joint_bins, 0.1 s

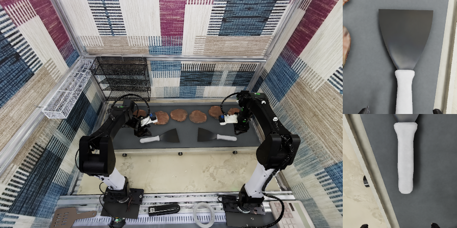R joints 4 107 104 -86 1 -80, 349 -290 173, -1 -2 -100, 99 -12 -1, 55. L joints 1 91 70 -57 35 70, 320 213 148, 17 -57 -81, -95 -30 1, 55. Camera -133 55 865, 63 4 -77, 7 -100 1

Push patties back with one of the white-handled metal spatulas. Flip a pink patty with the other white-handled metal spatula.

128 128 128 128 128 128 154 128 128 128 128 128 128 156
